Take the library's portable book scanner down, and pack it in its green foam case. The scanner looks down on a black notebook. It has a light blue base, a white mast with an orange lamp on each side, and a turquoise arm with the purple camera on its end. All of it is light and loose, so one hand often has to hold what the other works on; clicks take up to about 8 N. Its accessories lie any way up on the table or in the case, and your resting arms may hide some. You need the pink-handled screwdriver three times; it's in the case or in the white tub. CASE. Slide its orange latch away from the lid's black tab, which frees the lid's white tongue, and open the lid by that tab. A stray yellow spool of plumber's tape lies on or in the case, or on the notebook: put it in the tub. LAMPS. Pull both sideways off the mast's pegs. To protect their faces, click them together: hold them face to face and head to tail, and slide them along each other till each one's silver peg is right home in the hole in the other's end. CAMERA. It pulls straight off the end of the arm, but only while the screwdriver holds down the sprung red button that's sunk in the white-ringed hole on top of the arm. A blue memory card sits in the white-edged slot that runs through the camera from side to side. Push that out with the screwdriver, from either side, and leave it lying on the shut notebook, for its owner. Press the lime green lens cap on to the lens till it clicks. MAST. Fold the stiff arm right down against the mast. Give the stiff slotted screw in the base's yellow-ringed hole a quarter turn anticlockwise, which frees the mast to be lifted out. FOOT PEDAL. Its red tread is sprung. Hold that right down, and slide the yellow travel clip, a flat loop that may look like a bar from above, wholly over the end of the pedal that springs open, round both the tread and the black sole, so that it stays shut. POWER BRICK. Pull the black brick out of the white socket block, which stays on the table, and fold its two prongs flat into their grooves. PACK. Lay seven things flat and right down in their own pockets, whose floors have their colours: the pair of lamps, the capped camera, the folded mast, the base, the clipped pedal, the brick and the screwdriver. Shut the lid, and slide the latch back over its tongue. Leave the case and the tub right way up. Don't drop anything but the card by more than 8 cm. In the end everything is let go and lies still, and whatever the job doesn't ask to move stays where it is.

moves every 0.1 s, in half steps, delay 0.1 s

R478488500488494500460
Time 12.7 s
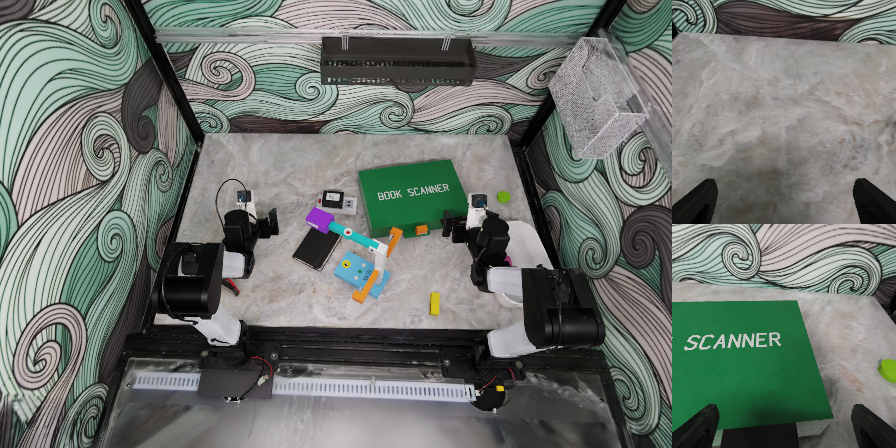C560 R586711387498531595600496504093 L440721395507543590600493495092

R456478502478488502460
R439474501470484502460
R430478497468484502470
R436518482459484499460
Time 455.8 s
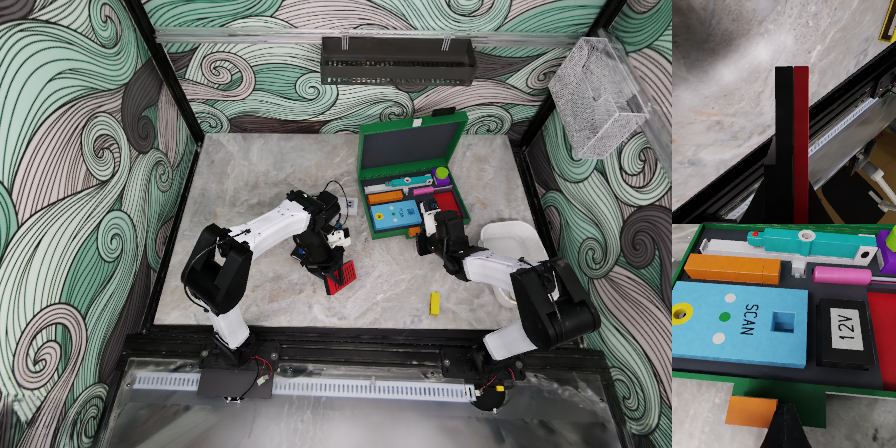C560 R559726379482566573597499524000 L498713334540579454578444472018

R524442465494490491515
R525454449488482482515
R526496434478474470522
R526534424469468463511
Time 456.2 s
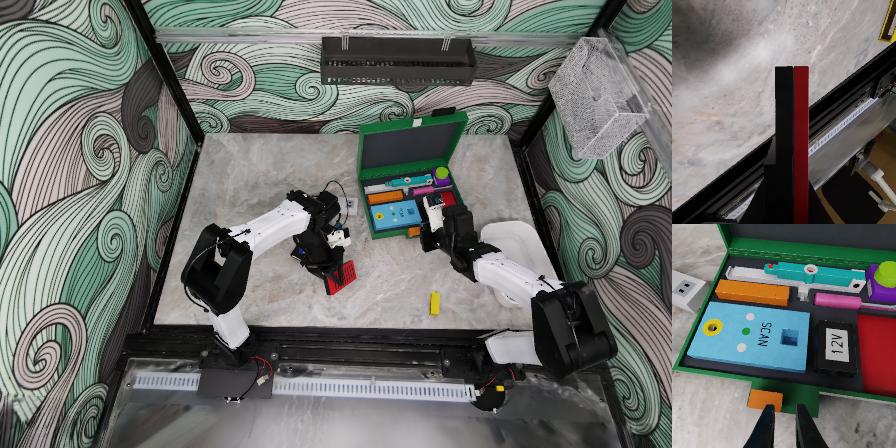C560 R558715377477564573595498531017 L498713334540579454578444472018

R528548420466464460517
R528542420468462461512
R526528420473460462530
R526522420475458466525
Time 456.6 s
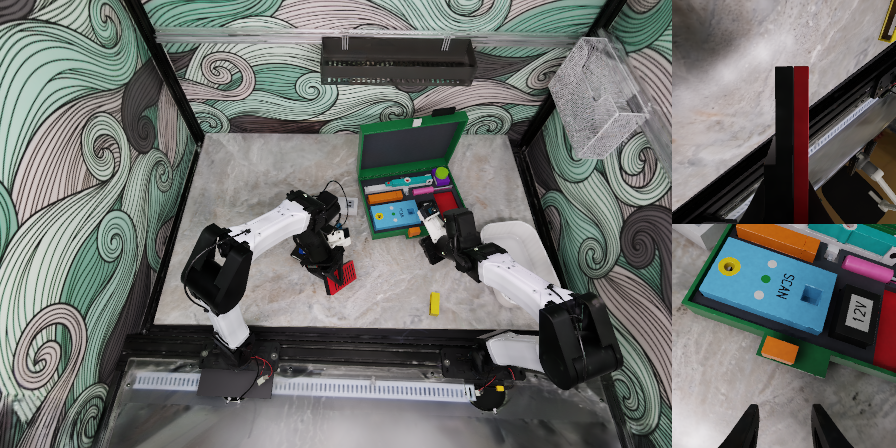C560 R560719367476577559587489548042 L498713334540579454578444472018

R525520416476456468514
R526520412474456468500
R526518410472454471521
R526516408473454473521
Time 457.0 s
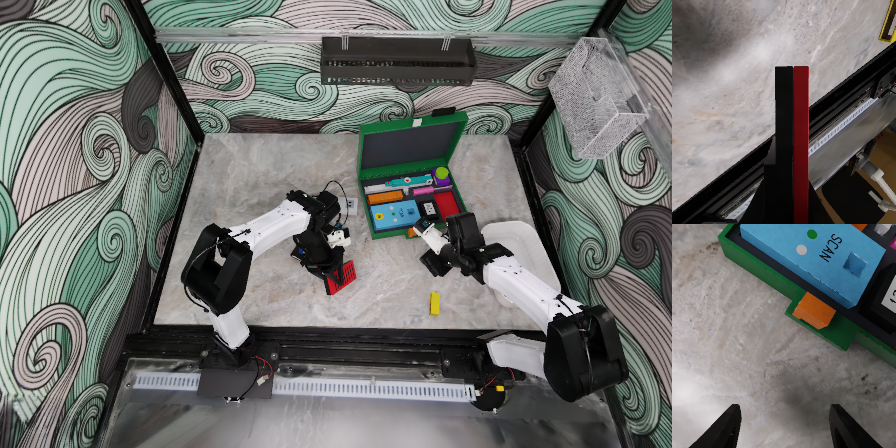C560 R561721358475585547573484567066 L498713334540579454578444472018

R527514403471452475511
R528512397469452477500
R527508393470450479500
R525506392468450482500
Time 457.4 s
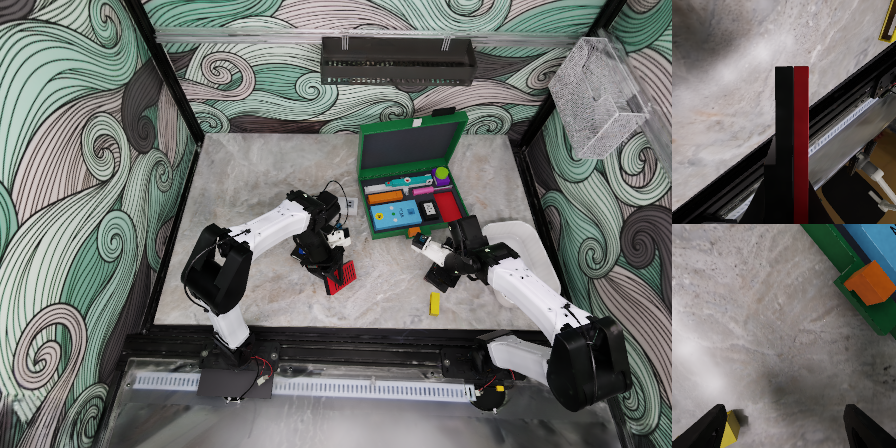C560 R562721347475591533554485583082 L498713334540579454578444472018

R525504392469452485500
R524502398471456487500
R524502408474462491500
R519502427478474492500
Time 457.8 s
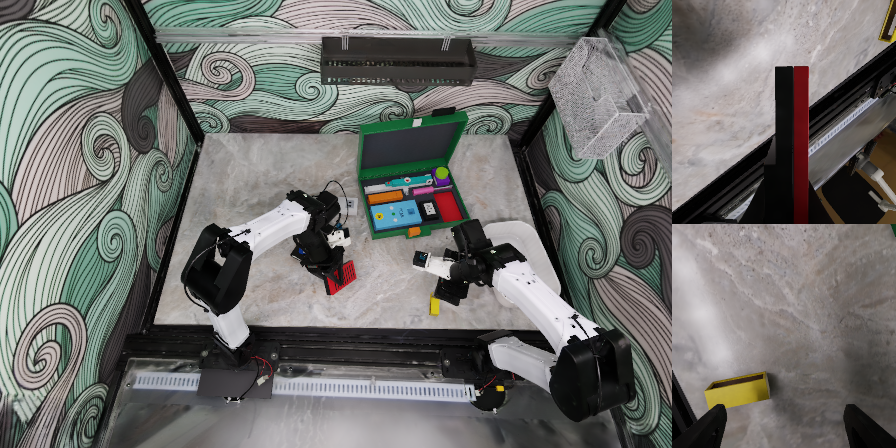C560 R564721337474595519533491594082 L498713334540579454578444472018

R516512442480482493500
R511518451483486495500
R510524455485488495500
R510528455485490495500
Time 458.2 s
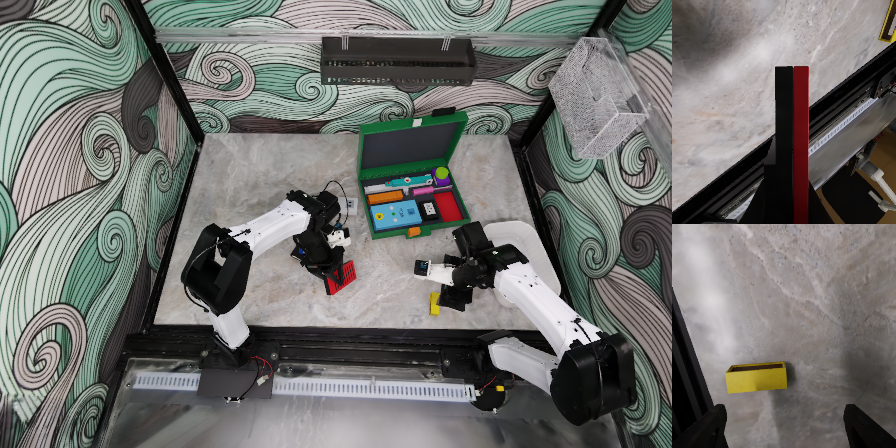C560 R564721333474596513525493597082 L498713334540579454578444472018

R510532453483490495500
R508534454485490495500
R506534456485490495500
R508530458485492495500
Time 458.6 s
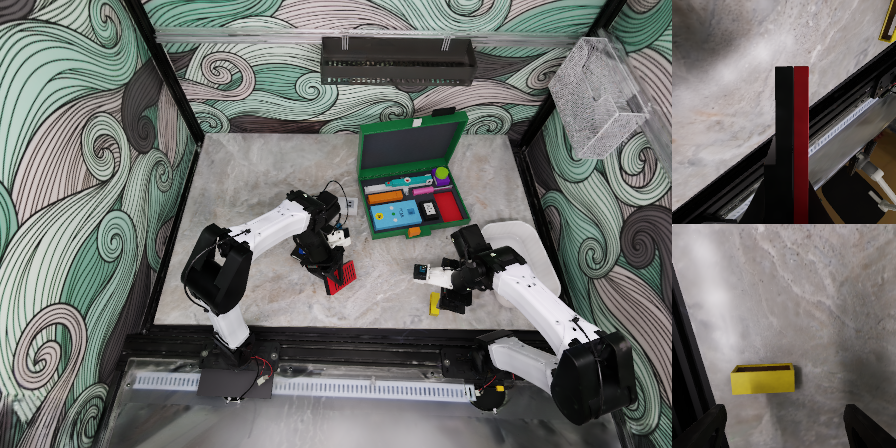C560 R564723331474596511522495597082 L498713334540579454578444472018

R511524463487494496500
R512520465487496496500
R512518465487496496500
R512518465487498494500
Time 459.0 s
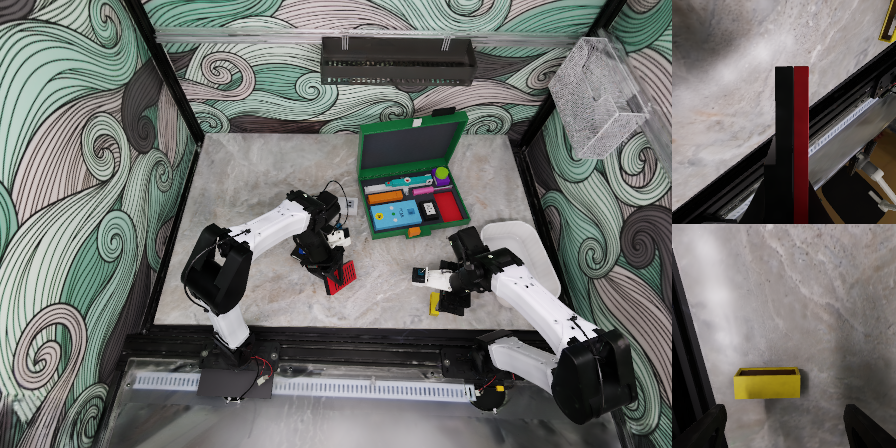C560 R563724330474596510520495598082 L498713334540579454578444472018

R514518465487498494500
R512514467487498496500
R510508476491498496500
R506502487
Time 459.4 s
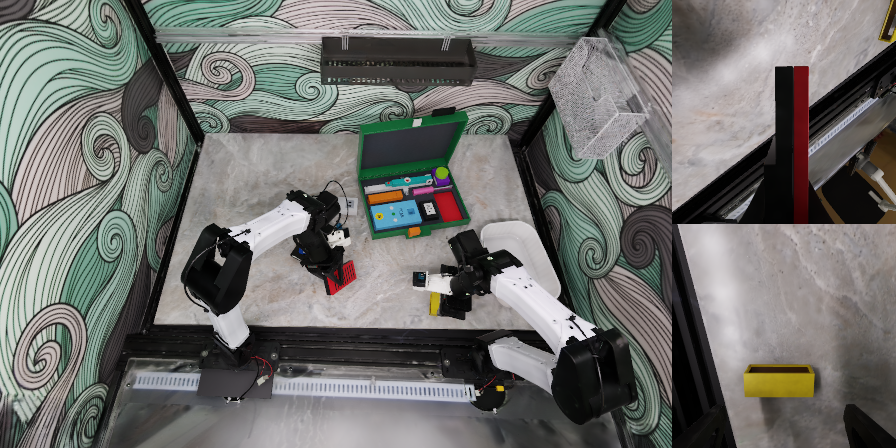C560 R564726327475597506519499598082 L498713334540579454578444472018

R505500493
hold
hold
hold
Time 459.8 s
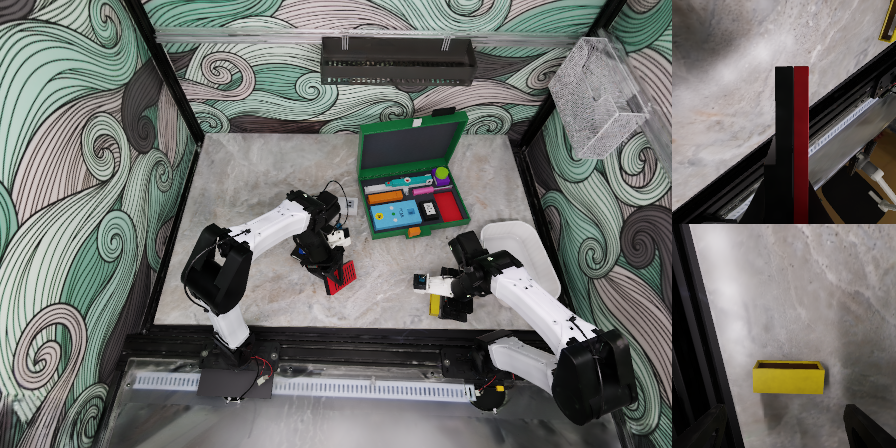C560 R565726326476597504518501598082 L498713334540579454578444472018

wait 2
R499512504
R495524505
R495522507
R492522510
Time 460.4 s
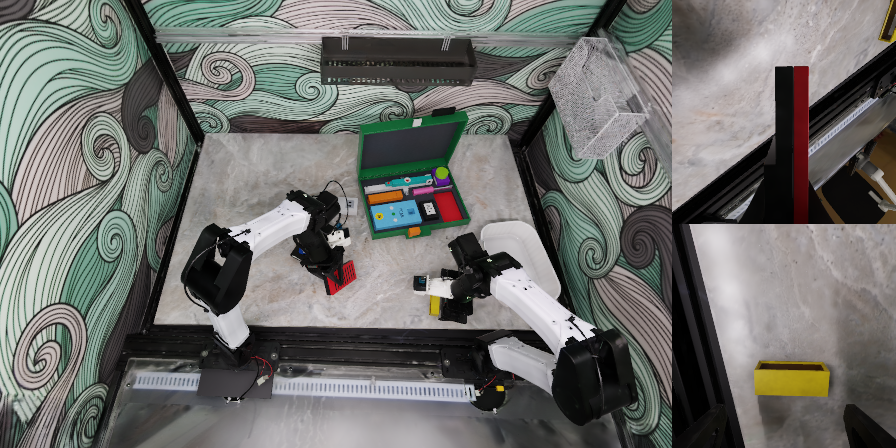C560 R565728325476597503518502598082 L498713334540579454578444472018

R490518514
R490522512
R492516512
R492514512
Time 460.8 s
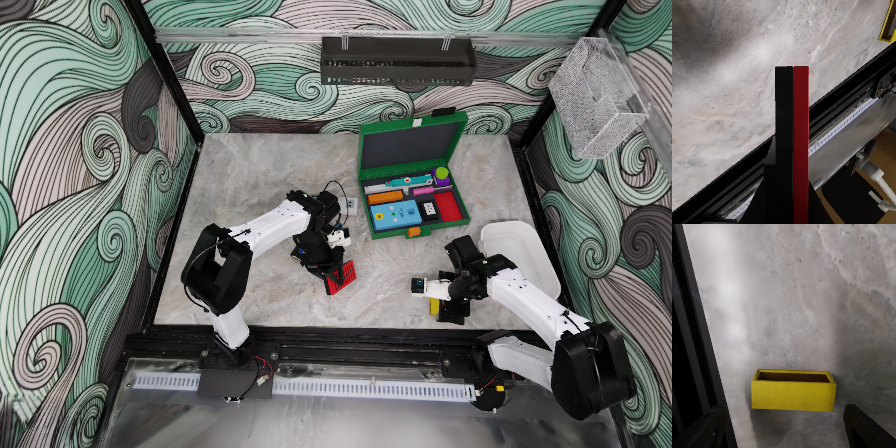C560 R564731325476597503517502599082 L498713334540579454578444472018

R492514512504506501500
R492518512
R494520509
R494514511
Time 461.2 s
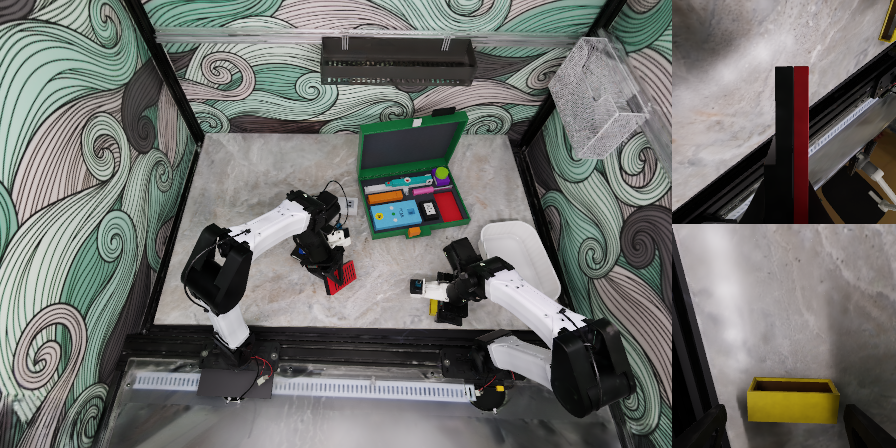C560 R563733325476597503518501598082 L498713334540579454578444472018

R494508511
R494502511
R496502509
R497502507
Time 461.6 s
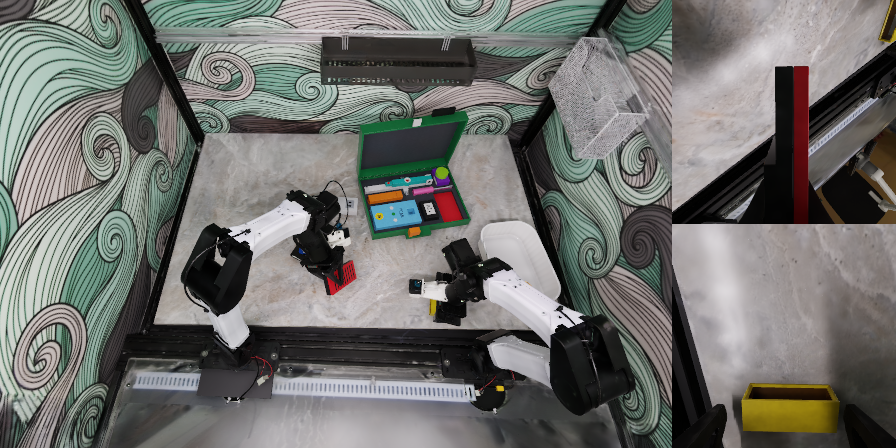C560 R563734326475597504518500598082 L498713334540579454578444472018

R497502507
R497502507
R499502504
R501500504
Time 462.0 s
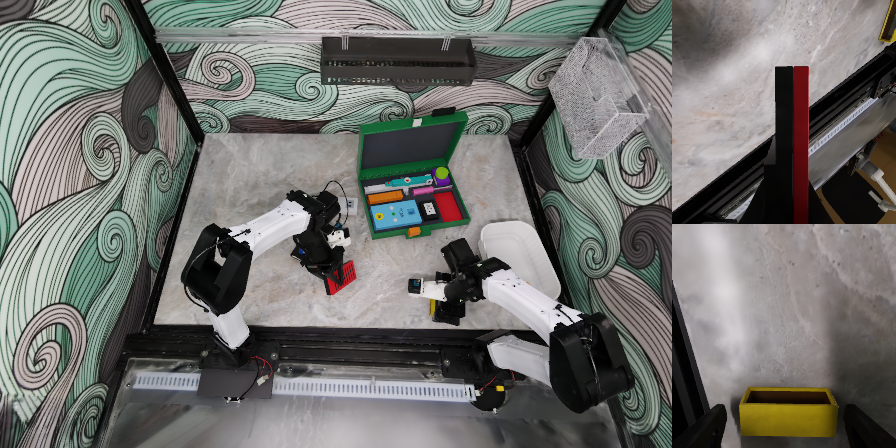C560 R563735326475597504519500598082 L498713334540579454578444472018

hold
hold
hold
R500498500500500500465
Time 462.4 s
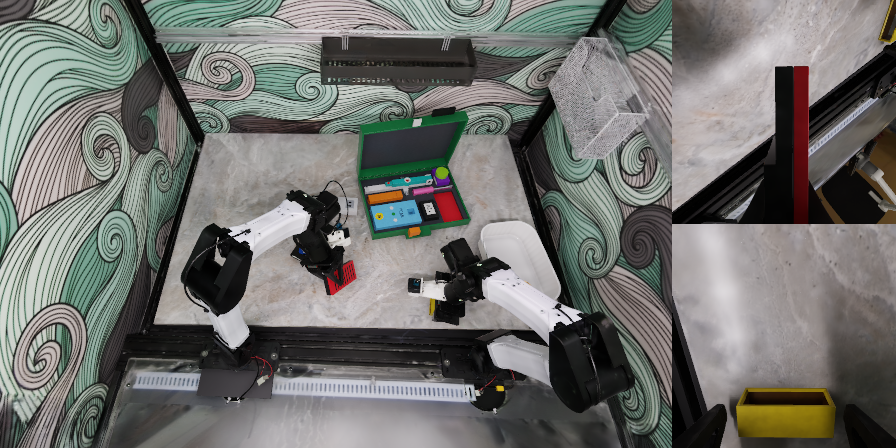C560 R563735327476597505519500598082 L498713334540579454578444472018

R500498500500500500465
R500498500500500500482
R500500500500500500489
R500498500500500500489
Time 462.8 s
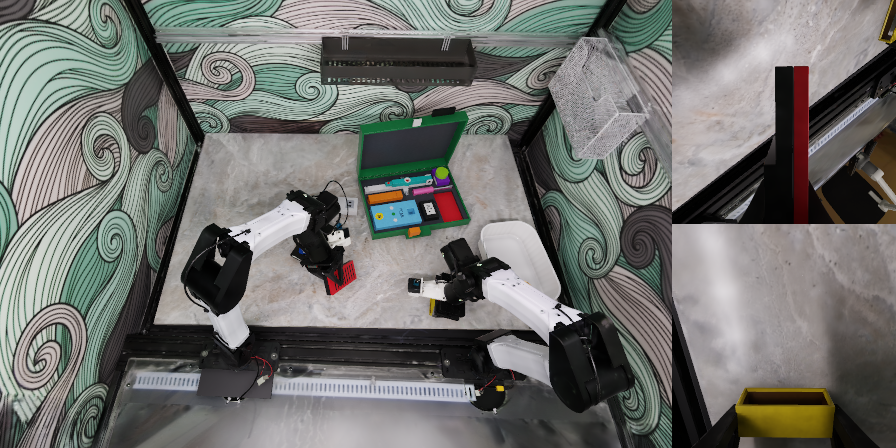C560 R563735327476597505520500598059 L498713334540579454578444472018

R500498500500500500489
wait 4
R500470502
R499440504
R484402523505498507490
R472384538508496513490
R461380540507490517490
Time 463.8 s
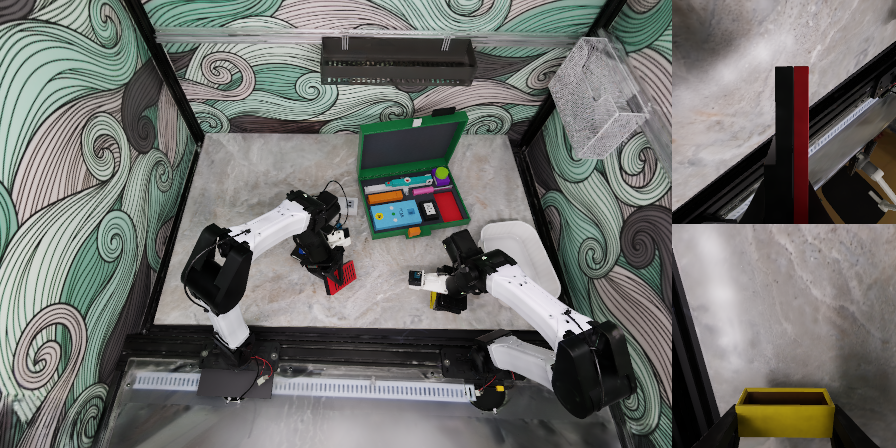C560 R561725330475596508520497598059 L498713334540579454578444472018

R452384535506486521490
R441390533507482525490
R435392534509478529490
R425398534514474532490
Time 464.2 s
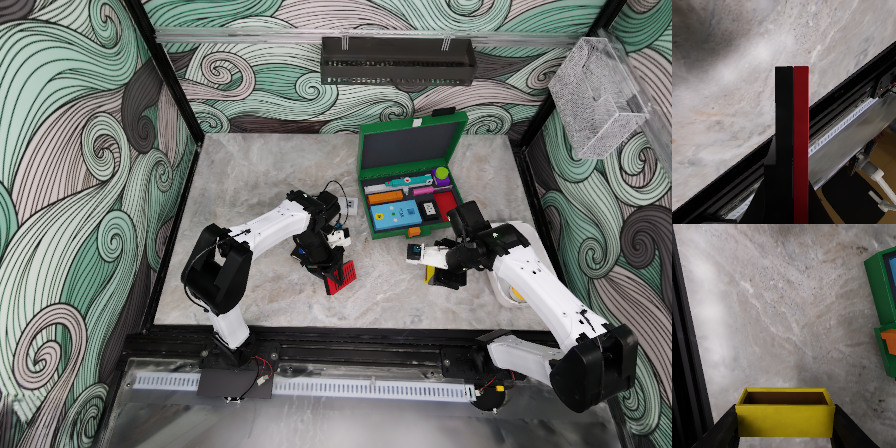C560 R555705340465592516517489598059 L498713334540579454578444472018

R418404538519472535490
R412422533521468537490
R410436531525466538490
R410458531530466539490
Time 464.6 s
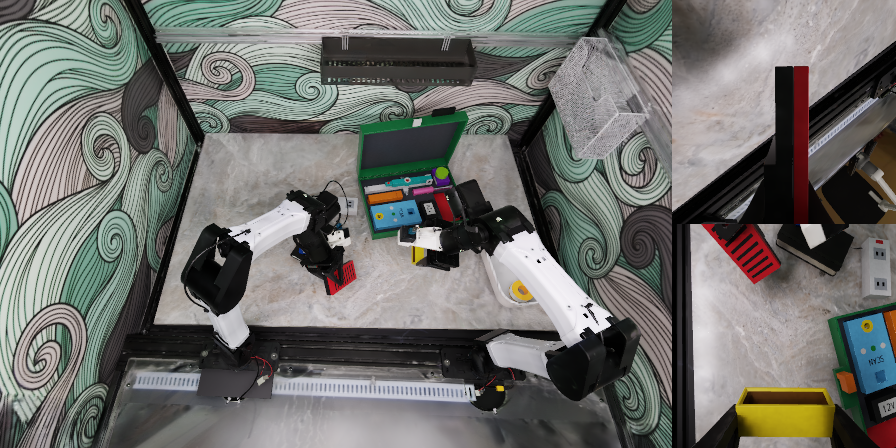C560 R544691346451585519508482598059 L498713334540579454578444472018

R410472531534464542490
R412498529536464542490
R415520524538462540490
R419536523540464539490
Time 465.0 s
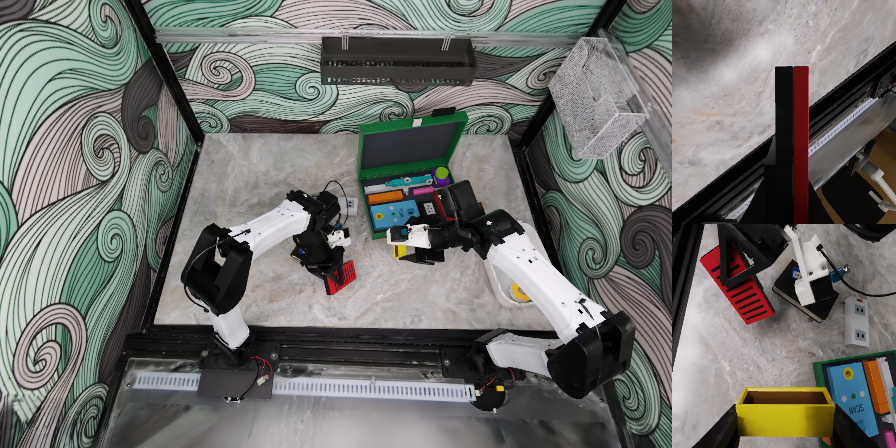C560 R534691348435574521498471596059 L498713334540579454578444472018

R424540526542464539490
R436530526537470536490
R442530525537472534490
R443530523539472533490
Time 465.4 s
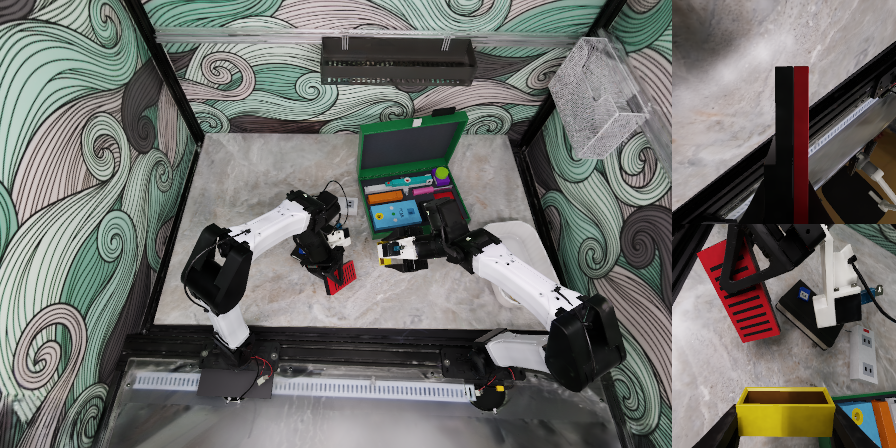C560 R526703350425563519490461592059 L498713334540579454578444472018

R444546519538470531490
R456526514533476524490
R460524516533478524490
R463520517533478526490
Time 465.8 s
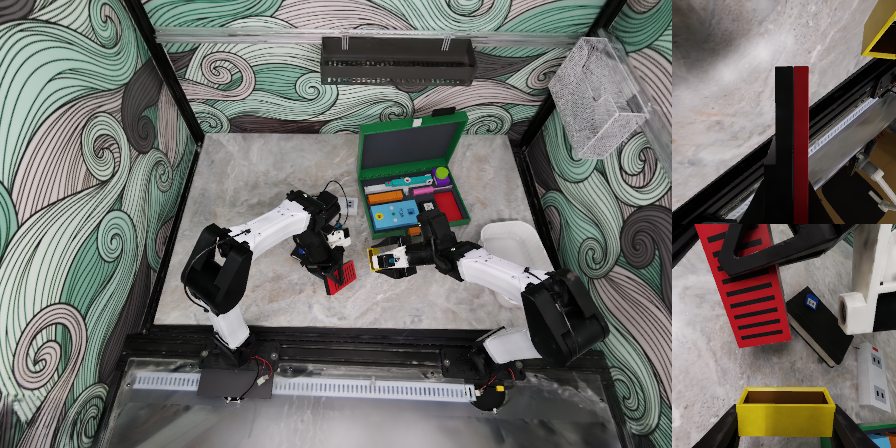C560 R522714351418555517486452587059 L498713334540579454578444472018

R466538513529478523490
R471540506526480520490
R468518502528482521490
R465502498528484521490
